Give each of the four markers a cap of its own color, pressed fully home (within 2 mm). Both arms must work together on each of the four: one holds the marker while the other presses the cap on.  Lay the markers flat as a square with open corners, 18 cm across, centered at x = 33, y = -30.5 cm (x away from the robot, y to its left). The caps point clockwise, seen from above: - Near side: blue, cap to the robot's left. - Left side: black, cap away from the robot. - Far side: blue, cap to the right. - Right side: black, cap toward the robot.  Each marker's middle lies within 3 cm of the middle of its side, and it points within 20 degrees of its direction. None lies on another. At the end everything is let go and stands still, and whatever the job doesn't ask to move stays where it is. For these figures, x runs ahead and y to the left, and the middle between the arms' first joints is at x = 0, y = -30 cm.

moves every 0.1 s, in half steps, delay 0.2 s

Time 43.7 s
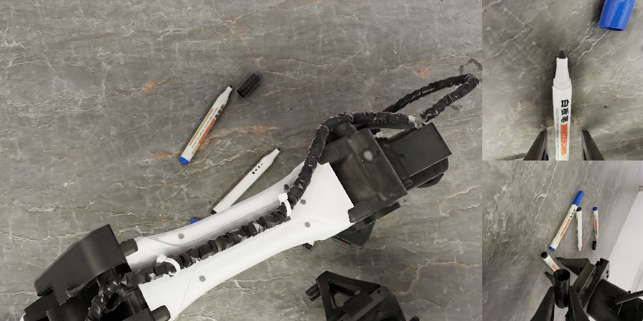C577 R522665253457568559460427555013 L524686274501600500590499456032

L498512502
L498510502
L498508502
L498506502
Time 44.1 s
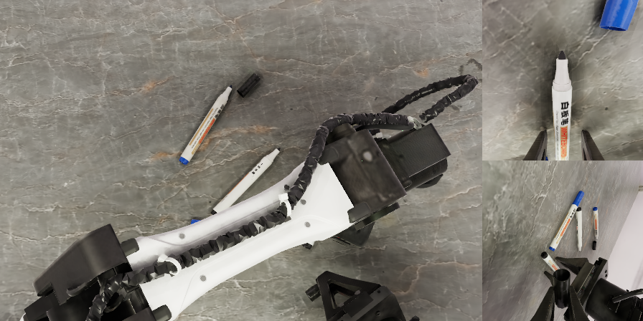C577 R522665253457568559460427555013 L524687274501600500590499456032

L498506502
L498504502
L498504502
hold
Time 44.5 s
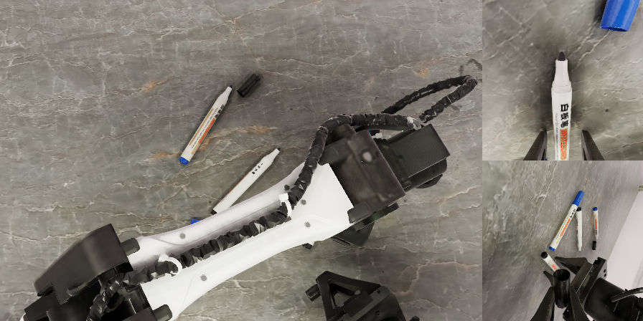C577 R522665253457568559460427555013 L524687274501600501590500456032

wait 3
L500502500498498500468
L500502500498498500468
L500502500498500500487
L500502500498500500488
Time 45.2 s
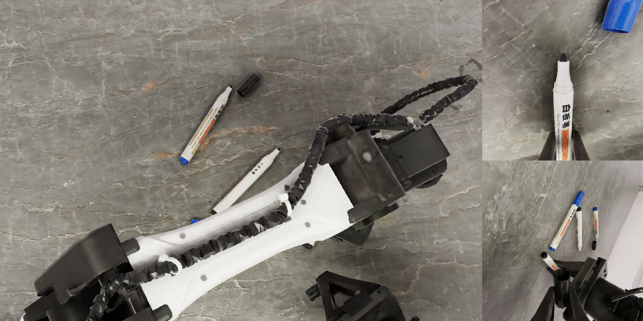C577 R522665253457568559460427555013 L524687274501600501590500457013

L500502500498500500488
L500502500500500500488
L500484498
L500466498
L494444497497502496490
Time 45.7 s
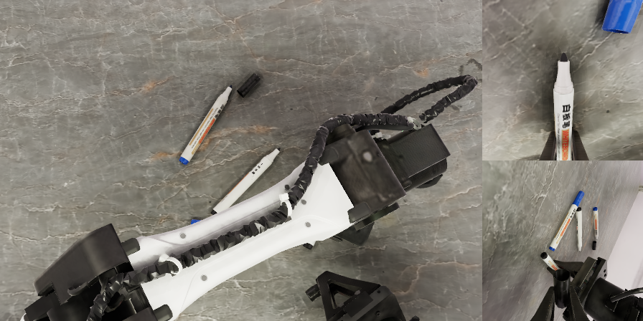C577 R522665253457568559460427555013 L524687274500600501590500457013

L487430494495506491490
L467432480489512481490
L456422471486518472490
L450418476485520462490
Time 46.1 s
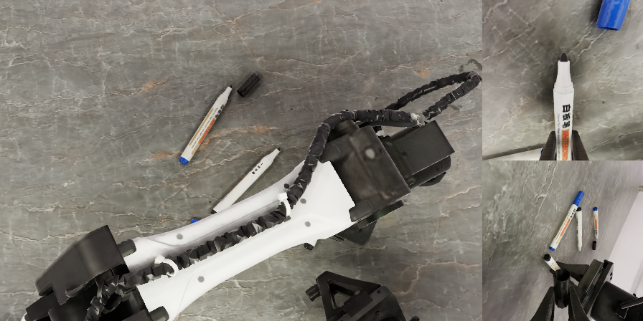C577 R522665253457568559460427555013 L520684271500600495589498454013

L466420486488520451490
R499502522 L474440485487522449490
R500506544 L475454479485526449490
R500502564 L481460476484526452490
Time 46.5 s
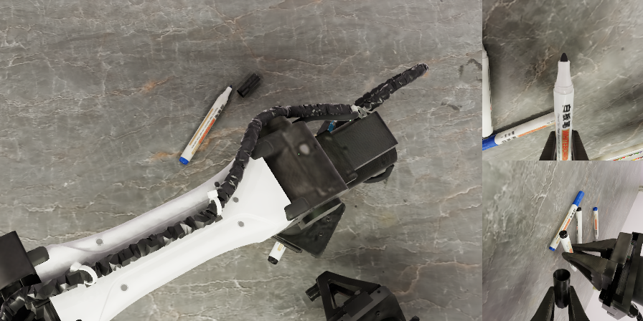C577 R522666254458569559459427555013 L509677267513598485584482450013

R497496573504498503490 L483458478483526450490
R491478572509494509490 L487454479481526450490
R489466572512492513490 L485454478481528450490
R489462570512490513490 L487456478480528452490
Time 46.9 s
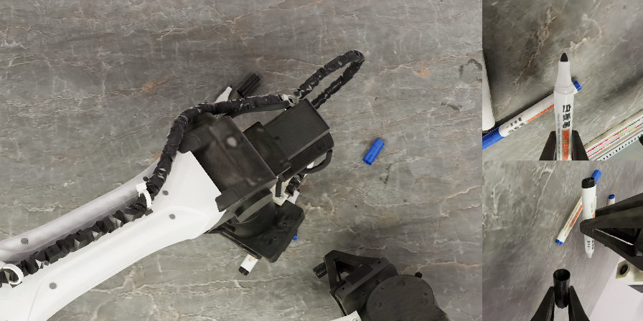C577 R526672262463574557458432560013 L504677264524593474577465447013

R492468564511490511490 L484458474480528452490
R491470558509490509490 L484456474480526454490
R493472555509492507490 L482456472478524456490
R491474554509494507490 L484454474483522460490
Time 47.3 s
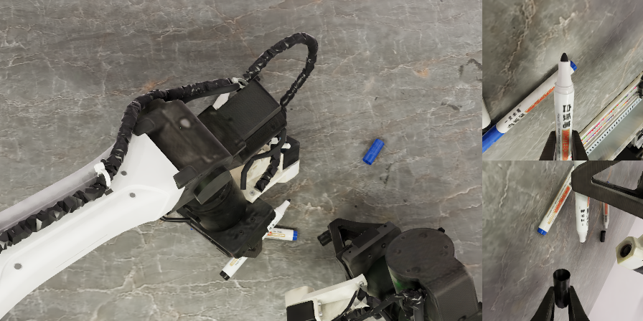C577 R527672271461572557459431559013 L499675262536584459563445445013

R489476552509494507490 L482454472483520464490
R479478543509494507490 L482458470486516472490
R473476538507496507490 L482458472489512475490
R473474528507496507490 L487462478493508481490
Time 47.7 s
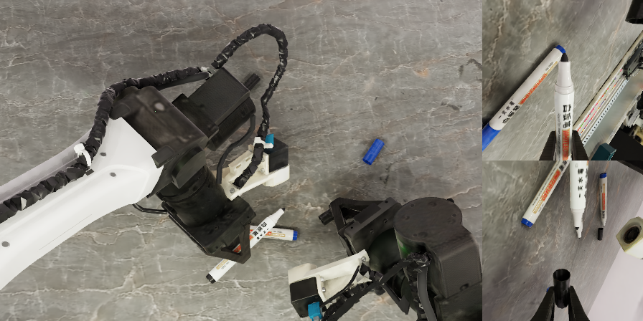C577 R527672276460572557458430558013 L496674260541576450554436446013

R475474521507498507490 L492462483496506482490
R472476514507498507490 L496464488498504484490
R471480512505500507490 L499466490500502486490
R474480514505502505490 L499468490500502486490
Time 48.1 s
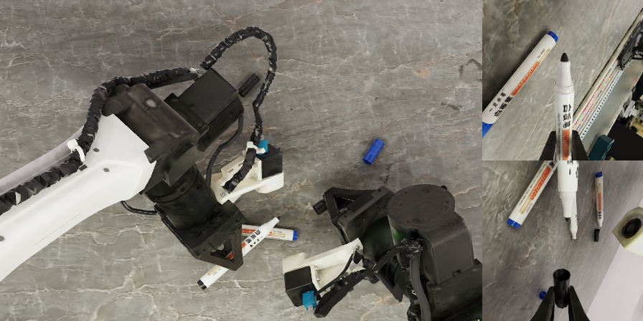C577 R524672278459571557457429557013 L495673259541574447550433446013

R476480515505504505490 L499468492500502486490
R478478515505504505490 L499472494500500488490
R484478518505504505490 L501484496499500492490
R490478517505506505490 L499496496
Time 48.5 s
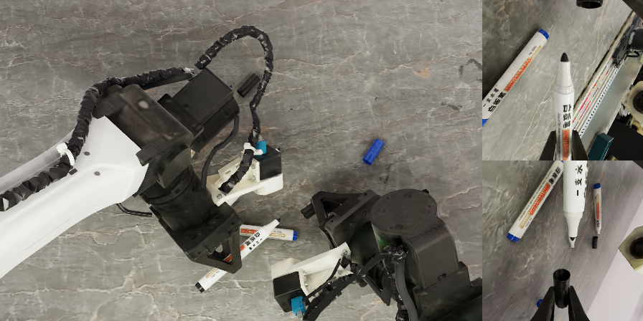C577 R521672277458571556457430556013 L495669258545572447547431445013

R492478519505504505490
R492480517505504505490
R492480517505504505490 L500504500
R492480517505504505490
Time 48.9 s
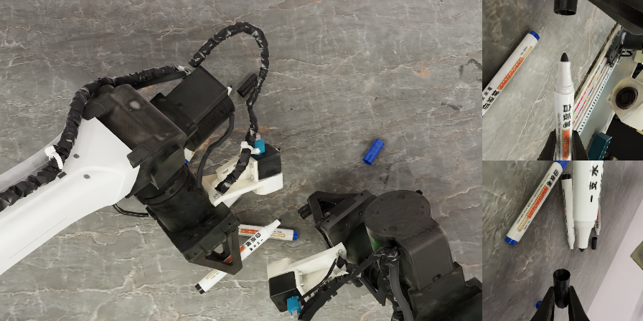C577 R521672277458571557457430556013 L495668257546571446545429446013

R494482515505502505490
R495488509
R499496504
hold
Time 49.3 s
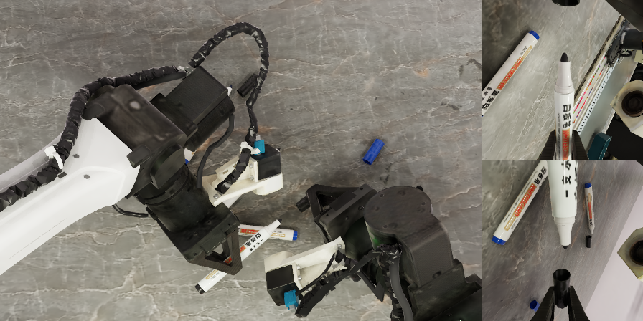C577 R520669279458569559459427555013 L495668257546571446545429446013

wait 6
R491498493
R485500490500494500490
R482500486500494500490
R480498484500492500490
